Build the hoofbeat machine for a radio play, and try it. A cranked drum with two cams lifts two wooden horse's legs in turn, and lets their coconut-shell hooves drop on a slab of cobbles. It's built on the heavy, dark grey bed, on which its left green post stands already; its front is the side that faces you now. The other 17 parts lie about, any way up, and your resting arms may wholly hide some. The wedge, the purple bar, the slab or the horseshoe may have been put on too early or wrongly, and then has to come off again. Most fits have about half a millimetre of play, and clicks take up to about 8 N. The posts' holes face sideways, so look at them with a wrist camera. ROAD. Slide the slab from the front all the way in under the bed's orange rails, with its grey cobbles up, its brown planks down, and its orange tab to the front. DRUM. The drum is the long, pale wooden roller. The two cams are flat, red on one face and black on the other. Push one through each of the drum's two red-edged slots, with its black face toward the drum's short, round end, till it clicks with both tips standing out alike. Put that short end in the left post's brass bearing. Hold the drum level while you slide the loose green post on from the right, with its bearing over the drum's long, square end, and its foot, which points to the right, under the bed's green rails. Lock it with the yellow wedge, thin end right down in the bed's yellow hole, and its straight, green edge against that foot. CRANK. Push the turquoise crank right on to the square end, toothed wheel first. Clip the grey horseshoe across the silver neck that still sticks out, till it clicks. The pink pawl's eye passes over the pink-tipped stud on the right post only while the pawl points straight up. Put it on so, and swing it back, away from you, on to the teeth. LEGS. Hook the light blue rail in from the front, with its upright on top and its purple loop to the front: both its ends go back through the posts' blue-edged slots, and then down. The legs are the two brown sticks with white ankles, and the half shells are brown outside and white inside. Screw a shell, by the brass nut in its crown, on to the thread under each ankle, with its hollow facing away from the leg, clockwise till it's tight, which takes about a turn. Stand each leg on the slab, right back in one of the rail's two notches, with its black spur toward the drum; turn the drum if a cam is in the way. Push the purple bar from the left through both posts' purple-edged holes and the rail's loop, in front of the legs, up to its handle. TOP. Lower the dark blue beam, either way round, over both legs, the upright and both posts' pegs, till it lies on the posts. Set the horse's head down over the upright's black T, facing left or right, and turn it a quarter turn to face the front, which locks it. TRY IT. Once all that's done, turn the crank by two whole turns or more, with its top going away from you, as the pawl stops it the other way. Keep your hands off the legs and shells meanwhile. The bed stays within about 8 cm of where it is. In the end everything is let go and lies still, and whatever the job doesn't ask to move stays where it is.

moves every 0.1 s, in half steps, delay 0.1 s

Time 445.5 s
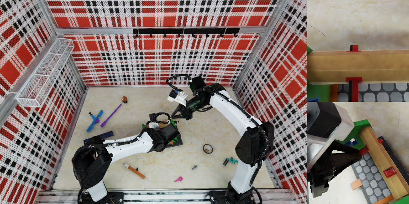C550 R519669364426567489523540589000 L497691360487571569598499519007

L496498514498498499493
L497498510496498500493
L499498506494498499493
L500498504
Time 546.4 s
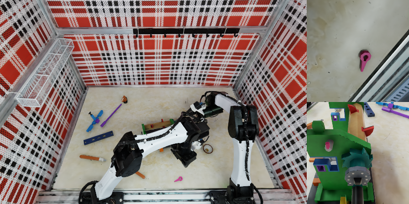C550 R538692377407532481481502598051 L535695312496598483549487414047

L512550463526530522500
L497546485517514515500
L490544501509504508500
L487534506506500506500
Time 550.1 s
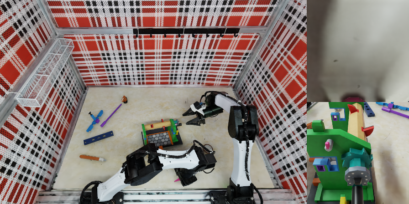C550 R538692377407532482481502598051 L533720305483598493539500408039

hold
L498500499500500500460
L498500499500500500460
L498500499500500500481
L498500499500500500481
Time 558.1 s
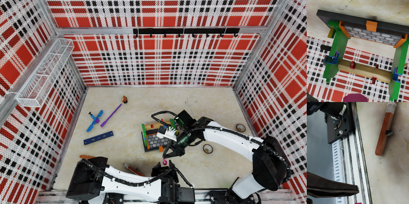C550 R507685319429557459514568572007 L510688313508554584404525493042

R500496500 L480470456500496504500
R498496499 L476460449498494503500
R498496499 L471464455497492505500
R523498520513512489493 L454472484490482506500
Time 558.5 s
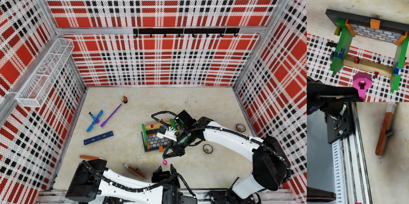C550 R508685319429557459514568572007 L511683306510554584404528494042

R548500540528524477493 L445474503482476503500
R573498573549546464493 L425456526465460496500
R589496601563566456493 L405432539451446488500
R591498618568582459493 L392410550443434478500
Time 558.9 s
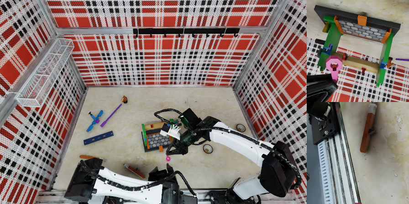C550 R513683324431568476527556579007 L505677307501562579406528480042

R586496634571590465493 L388408546440430476500
R580490644571598477493 L408432534446440478500
R576478651573604487493 L431454522453452482500
R569468652574606500493 L464464525459458471500
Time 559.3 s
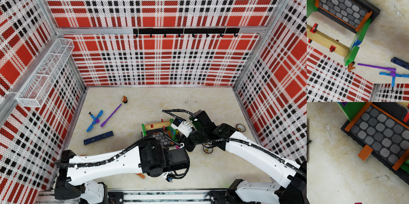C550 R529684342446579530568519571007 L492660319490581557429534439042

R565456647576606509493 L488460537461458459500
R554454634572596516493 L510444571463448441500
R545448621566586522493 L523438595462444431500
R528450602554568522493 L533444619463444425500
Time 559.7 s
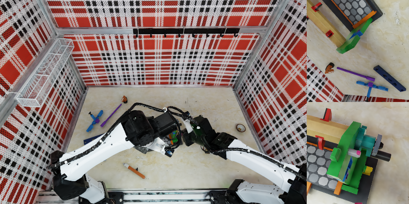C550 R537685357466568565590502545007 L490650330497590544456539419042

R516462584543554521493 L538450624467446423500
R497470556532538516493 L543464625468452424500
R482476536525528512493 L547472625471454423500
R470478520519518511493 L546490603470462432500
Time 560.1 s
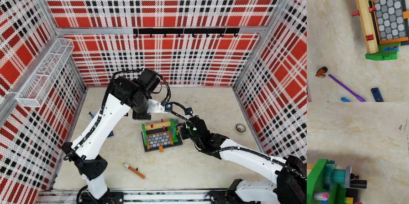C550 R538684367479556580597500525007 L493640359520591537504537407042

R467476513516514509493 L542500583471468439500
R479466516515512511493 L540518554467476450500
R488458521516514512493 L536532537464478458500
R496456523516514512493 L534538525457478459500
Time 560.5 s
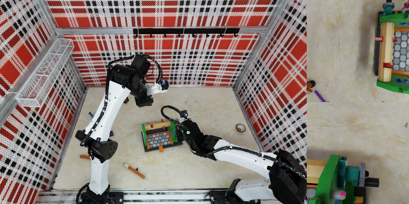C550 R534686365480557580597499525007 L496642373534589529527521406042

R496458523516514512493 L534540517451474457500
R497460521515512511493 L534534501445470456500
R495462520515512511493 L533528487438468455500
R496466519513510510493 L534536462426466459500
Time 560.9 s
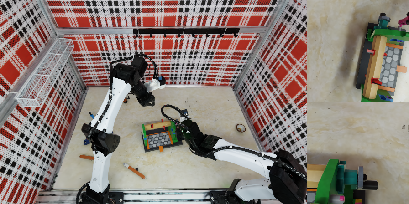C550 R534685366481555581597500523007 L497649376544588517541497409042

R497476512509506508493 L532556445413464463500
R499488506505504503493 L529560443412466472500
R501496503 L527546446424468476500
L531520467445472475500
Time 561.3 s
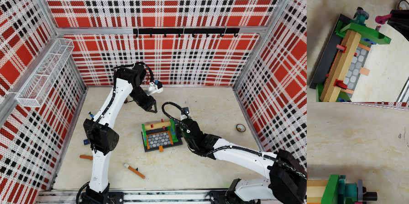C550 R534681368482550585598502519007 L500659371552585492554460426042

L532518481456476476500
L550514510470474468500
L565516531475470460500
L564524533478470462500
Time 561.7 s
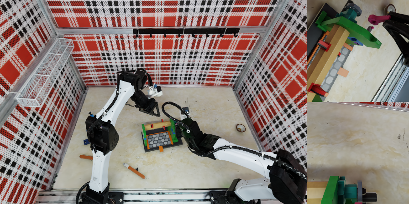C550 R534681368483550585598502519007 L503666369559578482559442444042

L557520529481474466500
L543498518489484471500
L531478511496492475500
L521470503500498479500
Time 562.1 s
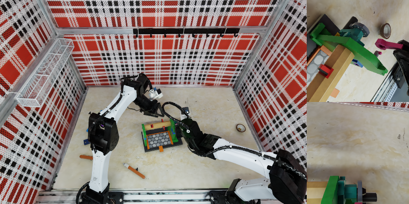C550 R534681368483550585598502519007 L508673374568571483560432458042

L516472496498500483500
L514474492499500486500
L512476491498502487500
L510478492499502490500
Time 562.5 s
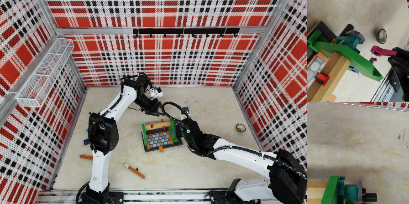C550 R534681368483550585598502519007 L510672375571569484559430459042

L507480492501502491500
L503484495
L501490498
hold
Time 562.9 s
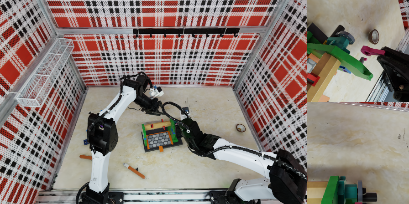C550 R533681368482550585598502519007 L511669373574565484555427458042

L500506500
L499508502
L499508502
L499508502
L500506500
L499506502
L499506502
L499506502
L500506500
L500506500
L499506502
L499506502
L499506502
L499506502
R496500500 L499506502
R492500498497502501493 L499506502
R489500498 L500506500
R489500496 L500506500
